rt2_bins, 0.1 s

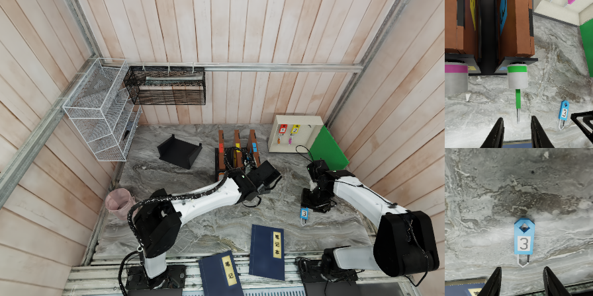R 219 -285 68, 3 0 -100, -34 -94 -1, 45. L 280 -70 164, 52 -31 -80, -3 -94 35, 28. Camera -106 90 878, 62 -3 -78, -4 -100 1

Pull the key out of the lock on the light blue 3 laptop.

0 128 128 128 128 128 128 129 128 128 128 128 128 128 177
